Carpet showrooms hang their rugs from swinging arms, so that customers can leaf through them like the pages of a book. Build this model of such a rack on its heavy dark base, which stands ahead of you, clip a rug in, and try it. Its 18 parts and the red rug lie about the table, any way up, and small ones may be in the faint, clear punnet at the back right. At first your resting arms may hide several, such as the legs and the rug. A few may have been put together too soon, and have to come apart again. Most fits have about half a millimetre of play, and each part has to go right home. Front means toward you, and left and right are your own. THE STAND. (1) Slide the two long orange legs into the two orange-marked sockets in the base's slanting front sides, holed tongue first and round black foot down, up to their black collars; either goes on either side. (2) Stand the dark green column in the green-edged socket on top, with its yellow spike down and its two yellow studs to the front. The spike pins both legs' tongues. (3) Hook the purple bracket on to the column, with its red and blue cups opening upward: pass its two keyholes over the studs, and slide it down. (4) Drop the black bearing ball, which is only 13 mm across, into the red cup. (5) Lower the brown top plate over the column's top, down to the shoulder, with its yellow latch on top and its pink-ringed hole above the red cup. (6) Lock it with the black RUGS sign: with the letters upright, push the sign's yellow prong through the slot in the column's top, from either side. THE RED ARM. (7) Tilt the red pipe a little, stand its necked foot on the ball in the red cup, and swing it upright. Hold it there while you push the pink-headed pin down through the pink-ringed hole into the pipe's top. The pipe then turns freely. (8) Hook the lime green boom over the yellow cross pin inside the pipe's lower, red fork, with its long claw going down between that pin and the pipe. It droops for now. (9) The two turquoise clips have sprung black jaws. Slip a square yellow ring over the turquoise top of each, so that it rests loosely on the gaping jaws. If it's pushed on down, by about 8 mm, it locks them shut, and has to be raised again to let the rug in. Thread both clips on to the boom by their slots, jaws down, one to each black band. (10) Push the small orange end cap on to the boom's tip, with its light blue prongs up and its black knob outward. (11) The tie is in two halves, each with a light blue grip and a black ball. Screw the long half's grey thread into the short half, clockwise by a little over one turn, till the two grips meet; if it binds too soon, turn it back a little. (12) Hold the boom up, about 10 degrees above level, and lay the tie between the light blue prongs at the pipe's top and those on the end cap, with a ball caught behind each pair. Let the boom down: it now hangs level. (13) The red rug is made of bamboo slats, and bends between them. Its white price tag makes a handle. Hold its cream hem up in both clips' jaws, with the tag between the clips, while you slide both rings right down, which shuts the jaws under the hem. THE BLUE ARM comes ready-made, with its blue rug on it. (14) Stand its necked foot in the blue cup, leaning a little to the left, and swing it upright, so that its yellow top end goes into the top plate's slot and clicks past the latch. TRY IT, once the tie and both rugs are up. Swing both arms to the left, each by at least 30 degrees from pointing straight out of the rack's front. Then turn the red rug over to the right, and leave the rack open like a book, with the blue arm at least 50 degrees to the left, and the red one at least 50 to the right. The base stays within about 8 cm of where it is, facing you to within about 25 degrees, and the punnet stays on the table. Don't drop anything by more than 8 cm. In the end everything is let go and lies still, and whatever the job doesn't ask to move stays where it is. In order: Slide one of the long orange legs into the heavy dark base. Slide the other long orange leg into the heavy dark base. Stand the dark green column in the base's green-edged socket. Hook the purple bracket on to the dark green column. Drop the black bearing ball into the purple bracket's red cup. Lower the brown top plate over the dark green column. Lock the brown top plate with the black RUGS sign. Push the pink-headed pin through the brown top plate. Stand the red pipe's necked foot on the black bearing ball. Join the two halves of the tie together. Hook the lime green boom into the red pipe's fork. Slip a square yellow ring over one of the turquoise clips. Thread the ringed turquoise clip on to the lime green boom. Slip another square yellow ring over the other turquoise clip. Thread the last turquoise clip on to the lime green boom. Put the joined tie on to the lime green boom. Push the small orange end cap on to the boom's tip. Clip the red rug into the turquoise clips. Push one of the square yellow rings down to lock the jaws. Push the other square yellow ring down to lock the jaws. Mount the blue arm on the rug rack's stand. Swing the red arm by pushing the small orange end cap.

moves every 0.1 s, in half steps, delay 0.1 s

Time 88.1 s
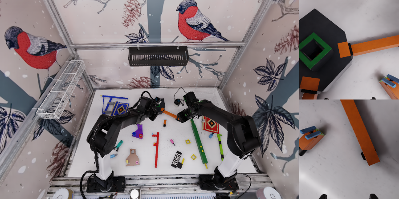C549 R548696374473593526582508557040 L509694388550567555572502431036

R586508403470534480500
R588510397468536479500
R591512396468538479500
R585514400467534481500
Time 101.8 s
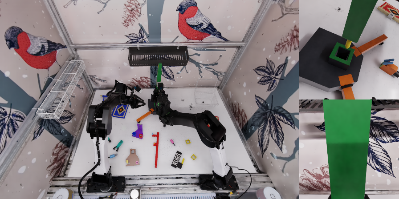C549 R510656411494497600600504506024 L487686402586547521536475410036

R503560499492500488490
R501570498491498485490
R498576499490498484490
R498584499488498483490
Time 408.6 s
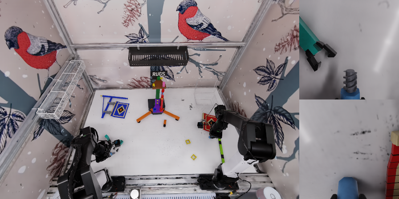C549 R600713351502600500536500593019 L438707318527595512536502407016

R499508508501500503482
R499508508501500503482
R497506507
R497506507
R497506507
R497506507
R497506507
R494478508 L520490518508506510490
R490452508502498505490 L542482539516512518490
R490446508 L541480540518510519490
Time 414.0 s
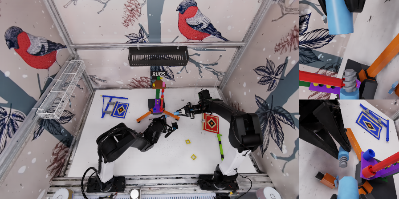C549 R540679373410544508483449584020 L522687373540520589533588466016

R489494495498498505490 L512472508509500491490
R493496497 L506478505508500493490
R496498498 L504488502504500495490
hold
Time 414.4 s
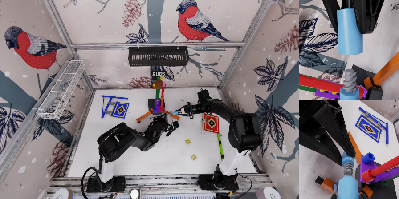C549 R539678373409542507483450585020 L524684374541515590537588469016

hold
hold
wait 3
R496502500
R488504501498496499490
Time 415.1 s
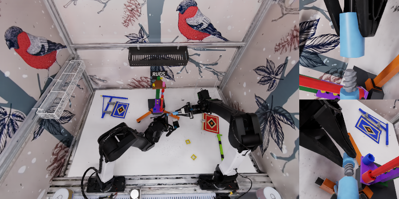C549 R539678373409541506483450585020 L524683374542514590537588469016

R484504502
R487502505
R492490507
R496486509
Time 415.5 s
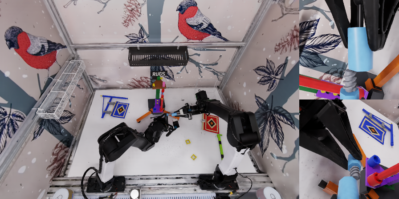C549 R537680372409542504482452586020 L524683374542514590537588469016

R498486510
R498486510
R498486510
R499488508
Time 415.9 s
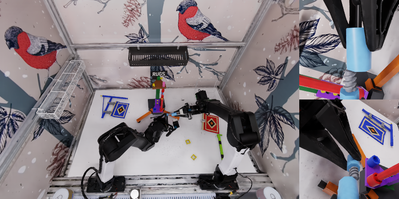C549 R537679373409542504482452586020 L524683374542514590537588469016

R500494504
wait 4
R497500501
R494502499
R491504500501498498490
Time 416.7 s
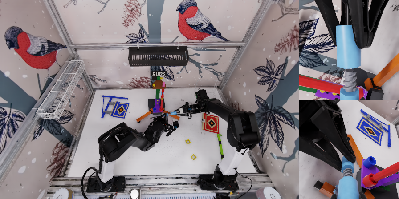C549 R536678373409541504482451585020 L524684374542514590537588469016

R488506501
R490508502499500497490
R491510505
R491512505487506499490
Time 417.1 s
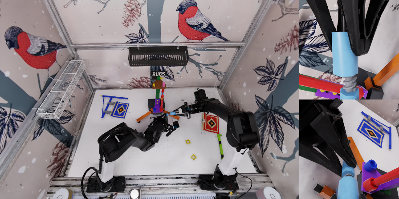C549 R535678373409541503481451585020 L524684374541515590537588469016

R489514504478510499490
R490514502470512498490
R488514501466514498490 L503496499
R487514499459518499490 L505496498
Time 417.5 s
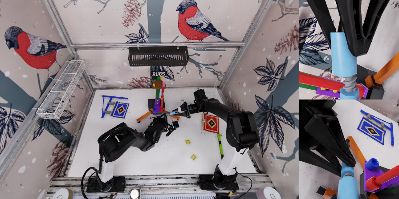C549 R534678373409541503485460590020 L523684374540515591536588469016

R486514498454520499490 L505494498
R486514496447522500490 L505494498
R488514492443522501490 L508494497
R487514490437524503490 L509494495
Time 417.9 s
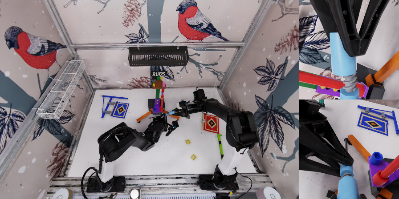C549 R533679374409542504495481598020 L523684374539515591536588469016

R485514489433526503490 L509494495
R485514489430528504490 L509494495
R484512486429528503490 L509494495
R482512485429528503490 L509494495
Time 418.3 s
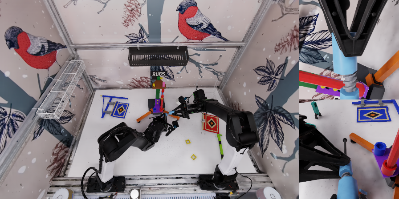C549 R533679375409542504510513599020 L523684374539515591536588469016

R482508485429528503490 L509494495
R482506485423528505490 L509494495
R481504485419530505490 L509494495
R481502485405536506490 L509492495
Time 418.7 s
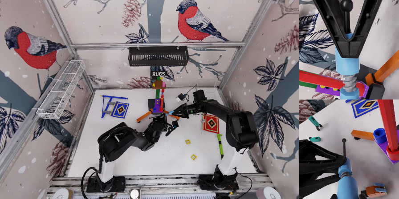C549 R533680375409542504525547584020 L522684375539516591536588469016

R479500484395542505490 L509494495
R479498484387546506490 L511494494
R479498484383548507490 L511494494
R480494487383550507490 L511492494502506496490
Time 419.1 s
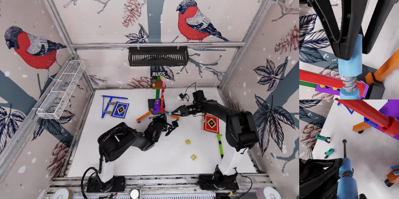C549 R532681374409542502539582541020 L523685374539516591536588469016

R488490492383552507490 L505490498
R489490495381554506490 L506490496
R488490497379554507490 L505490498
R487488499377556506490 L505492498
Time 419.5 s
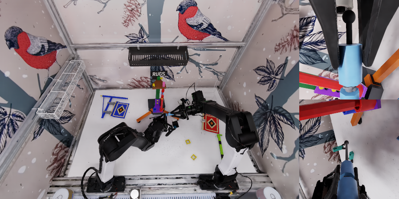C549 R532682374409541501539589475020 L523685374540516590536588469016

R489490500375556505490 L505492498
R489490500373556504490 L505492498
R488490501373556504490 L505492498
R488490501411540504490 L503492499
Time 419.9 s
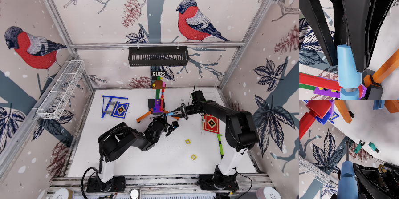C549 R532681373408539502521553418020 L523685374540516590536588468016

R489490500449524501490 L503492499
R489492500478512501490 L503492499
R489492500494504499490 L503492499
R489492500 L503492499
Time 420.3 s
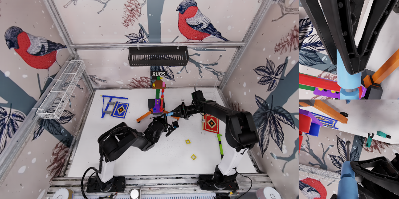C549 R532681373408539503507524403019 L523685374541516590536588468016

R489492500507500499490 L503492499
R489492500509498500490 L503492499
R489492500509498500490 L503492499
R490494498510498498490 L501494498
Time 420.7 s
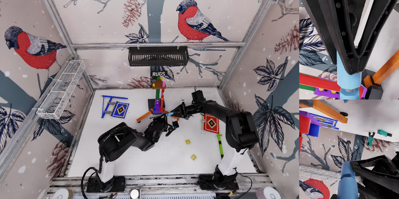C549 R532681373408539503506522403019 L523685374541516590536588469016

R490494498510498498490 L501494498
R497494497509498500490 L501494498
R504494495506498501490 L501496498
R504494495506498501515
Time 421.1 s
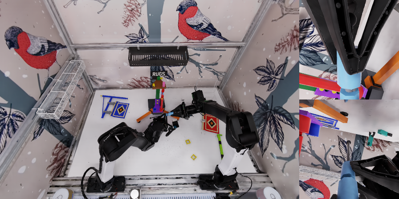C549 R532681373408539503506522403019 L523684374541515590536588469016

R504494495506498501515
R504494495506498501513
R503494497506498501500 L482510511498490505490
R504494500509500500500 L476514515497488507490
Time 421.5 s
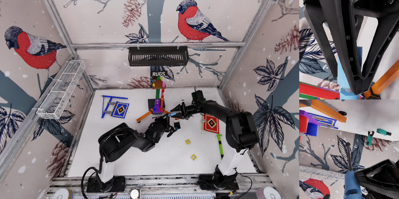C549 R531681373408539502506521402033 L527682372546512588538587469016

R504494500509500500500 L476514515497488507490
R506496501549482498500 L476516513497488507490
R506498501587464497500 L480514511497490507490
R506502501616452495500 L482514510497492507490
